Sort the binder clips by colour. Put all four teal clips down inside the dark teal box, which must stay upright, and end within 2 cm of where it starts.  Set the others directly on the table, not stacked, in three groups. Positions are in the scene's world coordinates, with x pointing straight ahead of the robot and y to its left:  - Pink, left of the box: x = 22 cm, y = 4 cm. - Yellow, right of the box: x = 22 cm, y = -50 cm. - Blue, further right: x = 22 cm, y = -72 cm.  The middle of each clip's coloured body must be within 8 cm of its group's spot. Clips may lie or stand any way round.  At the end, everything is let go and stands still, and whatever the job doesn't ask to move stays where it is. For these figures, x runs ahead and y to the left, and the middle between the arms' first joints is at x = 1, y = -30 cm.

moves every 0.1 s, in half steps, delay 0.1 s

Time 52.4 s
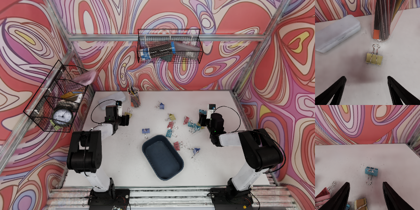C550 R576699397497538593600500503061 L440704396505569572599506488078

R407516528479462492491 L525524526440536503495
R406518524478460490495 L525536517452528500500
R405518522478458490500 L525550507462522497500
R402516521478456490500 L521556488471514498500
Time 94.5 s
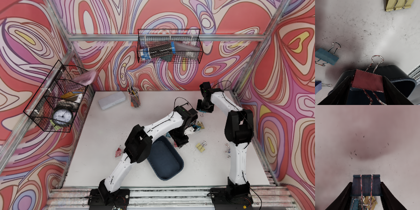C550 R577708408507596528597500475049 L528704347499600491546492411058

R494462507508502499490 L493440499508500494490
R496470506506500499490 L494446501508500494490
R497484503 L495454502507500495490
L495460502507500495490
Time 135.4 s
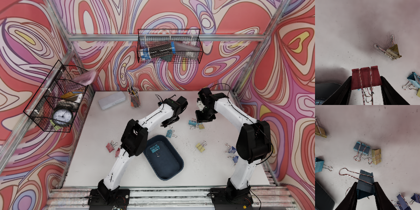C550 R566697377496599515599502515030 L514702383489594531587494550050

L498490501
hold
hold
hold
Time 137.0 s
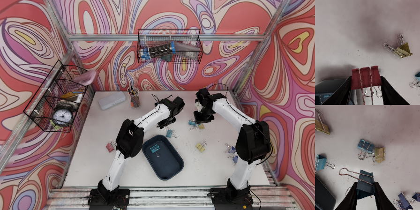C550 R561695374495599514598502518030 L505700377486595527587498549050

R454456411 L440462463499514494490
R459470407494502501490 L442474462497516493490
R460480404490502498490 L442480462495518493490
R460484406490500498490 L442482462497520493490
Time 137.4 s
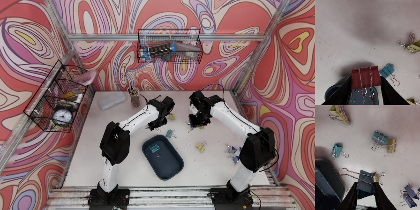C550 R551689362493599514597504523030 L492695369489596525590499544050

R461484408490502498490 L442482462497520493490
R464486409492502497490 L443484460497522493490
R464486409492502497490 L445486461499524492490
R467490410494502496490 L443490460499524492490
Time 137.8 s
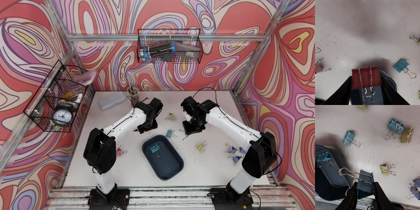C550 R541687350492599511596505527030 L480692362492597523593499537050

R469492411494502496490 L443490460499524494490
R470496413495504493490 L444490462499526494490
R471498414495504493490 L444494462501526493490
R471502414495504493490 L444498462501526493490
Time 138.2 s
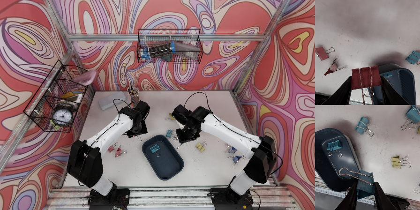C550 R532686338492599508595505531030 L468691354496597522596498528050

R472506418498504495490 L443498460501528493490
R473514420497504493490 L444498463503528492490
R474520422498504495490 L444502462503528492490
R474530431499506494490 L444506462503528492490
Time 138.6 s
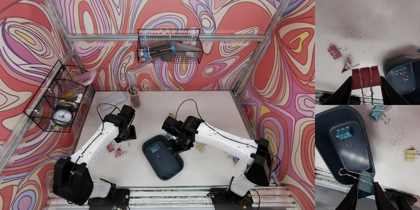C550 R524687325493600505594505535030 L455690346499597523598496520050

R476544436499506494490 L445508461506530493490
R477560449501506493490 L447512460506530493490
R481576458501506493490 L447514460507532495490
R488588473501506493490 L448520462507532495490
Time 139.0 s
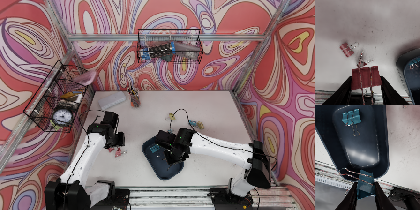C550 R519693315495600504593503537030 L444692339502597525599494513050

R493590484503504497490 L451524463507532495490
R498582495504506498490 L454534466508532494490
R499574498504504500490 L458540469508532494490
R498556501504504500490 L466552478511532495490
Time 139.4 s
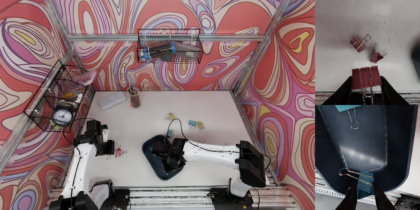C550 R518708312497600503593502536030 L432698330505597525600493506050

R501544502 L474558490515532495490
R503528501 L489538505515526495490
R508518499 L495536518518522496490
R512512497 L498534525519520498490
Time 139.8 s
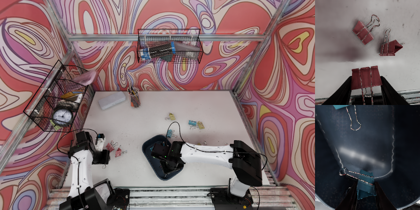C550 R516712313494600504593504536030 L427706325508596525600492497050

R515512495502504495490 L498542521516516497490
R518512496501504493490 L500528520514512496490
R520512496501504493490 L500522524514508496490
R518508496501502493490 L502520525512506497490
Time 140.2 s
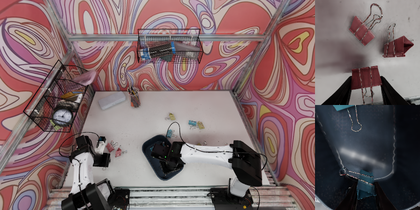C550 R516713312495600504594503535030 L427713325509596527599493492050

R512504497 L505522522509504496490
R506500499 L504520520508504494490
R506500499 L504516520508504494490
R504500498 L504516520508504494490
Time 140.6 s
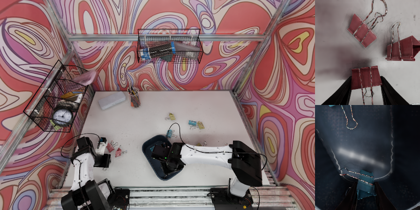C550 R517713312497600505594501535030 L426716325509596528599493491050

R504500498 L505516517508502494490
L505516517508502494490
L507510516508502494490
L505506517508502494490
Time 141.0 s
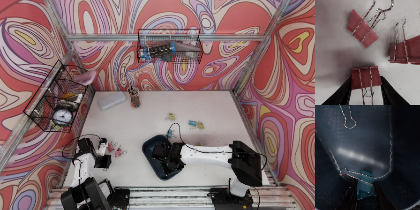C550 R518713312497600505594501535030 L426719325509596528599493491050

L505502517508502494490
L507500516507502495490
L508500514506502493490
L510500513506502493490
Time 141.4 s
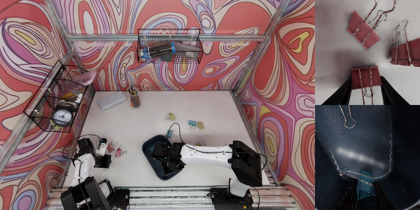C550 R518713312497600505594501535030 L426719326509595529599493491050

L509500511506502493490
L506500508505502496490
L504500505
hold
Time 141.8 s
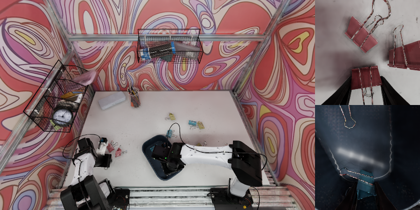C550 R518713312497600505594501535030 L427719327512594531599491490050

hold
hold
hold
R500500500501500502528 L499500498498500501528
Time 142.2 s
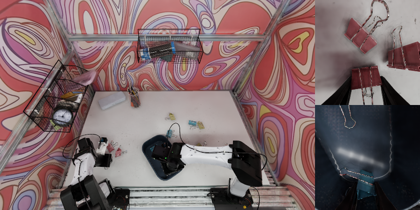C550 R518713312497600505594501535030 L427719327512594532599491490050

R500500500501500502528 L499500498498500501528
R498498501501500502520 L499500498498500501520
R495494502
R495474502 L497480497
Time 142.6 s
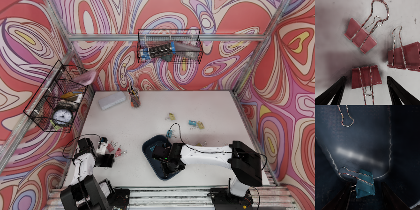C550 R518714312498600505594500535057 L427719327512594532599491490077

R495456502 L496460495
R502424510501496502500 L497426497498498501500
R507400521502492504500 L496400500500496500500
R521408532501486502500 L513400501494490496500
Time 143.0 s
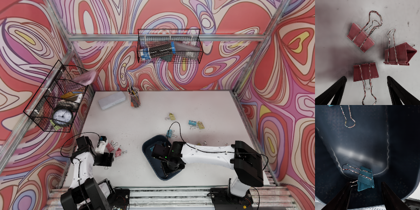C550 R518709312498600505593500536057 L427713328512594532599491490077

R538432540499482498500 L534412498487486490500
R545456541499480492500 L548426494482482488500
R548466549497472493500 L552436499480476489500
R547464558498464496500 L554444504481470491500
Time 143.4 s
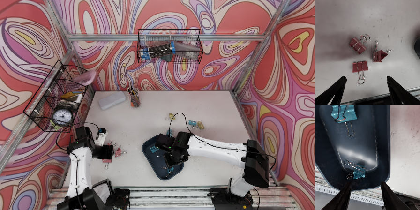C550 R523699319499600505590499543057 L433697331515594530599487492077

R552466567499460498506 L558456512479468492500
R551466569499454498506 L557462516480464494500
R547470567500448500506 L556466523481460496500
R545474567500446500500 L558468527481458497500
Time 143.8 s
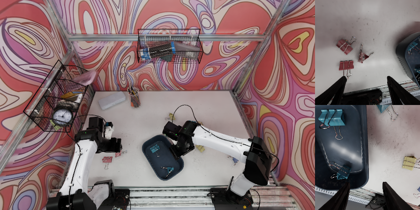C550 R532696330500600504582497557063 L445691335518596523598481500077

R548480568497444499505 L558472531482456499500
R546480569497442499500 L557476534483456501500
R546486569497440499505 L557480534483456501500
R545496567495438498500 L557480536486456502500
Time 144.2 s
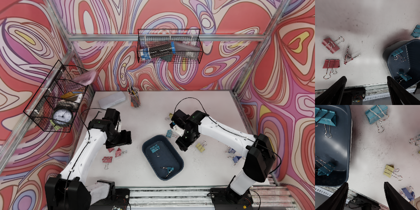C550 R539694341500600505569496572069 L456688339518597516597480513077

R547504567494438496500 L557482536486456504500
R546504569495438498500 L558484538486456504500
R546504569493438499500 L558488538487456506500
R546504569494438501500 L557492536485456506500
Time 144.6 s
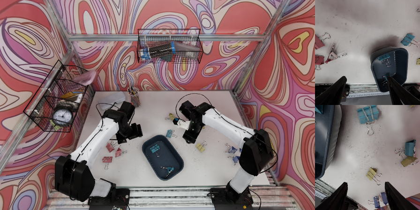C550 R548694352502600504549496587071 L469686346518598511594480529077

R545506567494438501500 L559494535488458508500
R544510566492440501500 L559496535487458510500
R543512566492440501500 L559498535490458511500
R543514566493442503500 L557500536490460511500
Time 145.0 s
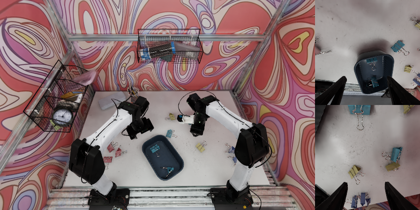C550 R556695364503600503525496597071 L481686352516598507588483545077

R544518564493446503500 L557504534490460513500
R545520561491448504500 L554506533489462514500
R543528562491452504500 L556512532489462516500
R541534558492454506500 L552516529489464516500
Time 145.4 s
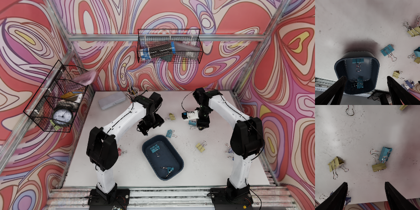C550 R565698377503600503499497600071 L496687359514599503579487560077

R538546551492458506500 L550520528492464517500
R534552546492460506500 L549522526492466517500
R519558538494470507500 L547528527493468518500
R508558527497478508500 L546534525493468518500
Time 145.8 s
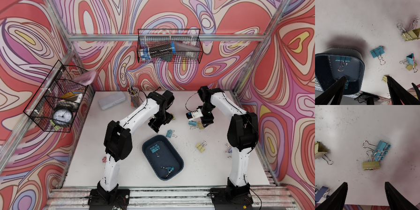C550 R572706384504600499482501598071 L509691365511599501571491570077

R498548516499486507500 L538546522494470520500
R496544506499492507500 L531554517494472520500
R498536501496496506500 L510540507495478518500
R499530498494498507500 L499542503497482517500
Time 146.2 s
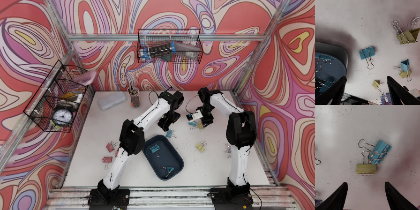C550 R572710386503600502477499597071 L517698369508600500564495577077

R497522499494498507500 L492540501498484516500
R498520496494500507500 L496544506500484515500
R499520494492500506500 L496538506501488513500
R500520491492500506500 L496536506501492513500
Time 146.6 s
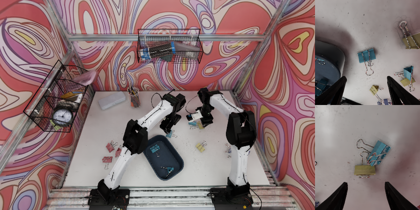C550 R572711387502600503476498597071 L519704369505600497559499581077

R501518493493500505500 L492530506502494510500
R501510493495500502500 L489534505503494512500
R499504498 L488536503501494513500
L488532503503496512500
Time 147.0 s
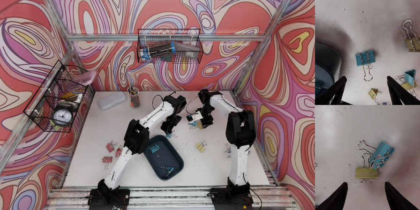C550 R572713386500600500476500597071 L519707370505600498558499582077

L488530503502496510500
R500496500 L487532501500496511500
R500494500 L488526503502496510500
R500494500 L488520503502496510500
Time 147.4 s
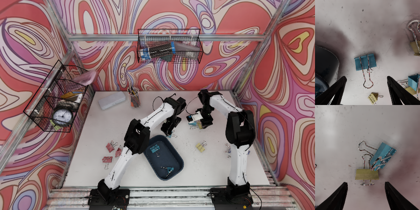C550 R572714386500600499476501597071 L520710370505600498557499582077

R500494500 L487518499502496510500
R499494503 L487514499502498510500
R499494503 L485510500500498511500
R500496504 L487504501502498510500
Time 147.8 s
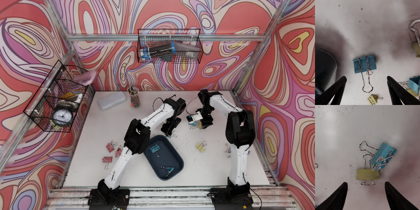C550 R572713386500600499476501597071 L520712370505600498557499582077

L487504501502498510500
L488504499502498510500
L490504498501498508500
L492504497
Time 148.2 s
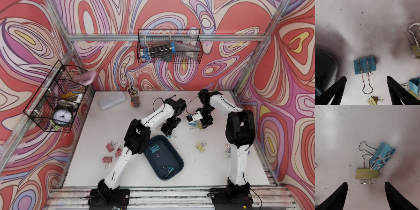C550 R572713386500600499476501597071 L519712371502600499557499582077

L495504498
L497504499
L497502499
hold
